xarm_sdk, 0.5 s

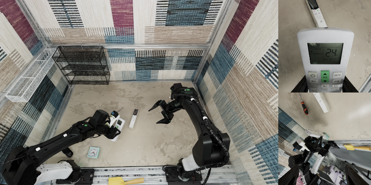R 250 -148 239, -6 74 -67, -68 -52 -52, 77. L 225 86 111, 28 -50 -82, -61 -75 25, 54. Camera -114 -61 890, 64 0 -77, -2 -100 -1
right.set_servo_cartesian([249.5, -148.1, 238.7, -142.3, 32.3, -30.4])
right.set_gripper_position(706)
left.set_servo_cartesian([225.1, 86.1, 111.1, 162.9, -30.8, -30.2])
left.set_gripper_position(497)

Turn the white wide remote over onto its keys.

right.set_servo_cartesian([249.4, -147.9, 238.9, -142.2, 32.4, -30.4])
right.set_gripper_position(698)
left.set_servo_cartesian([273.6, 84.2, 150.9, 173.2, -56.8, -46.5])
left.set_gripper_position(383)
